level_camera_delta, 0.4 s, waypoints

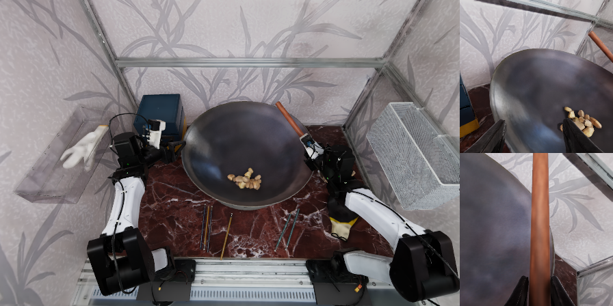R 304 641 519, -18 28 94, 77 -56 31, 20. L -200 588 500, 61 24 75, 79 -21 -58, 57. Camera 881, -1 80 60, 100 1 0

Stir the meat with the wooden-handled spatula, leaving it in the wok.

R476457491520499493480 L534459482499518495501
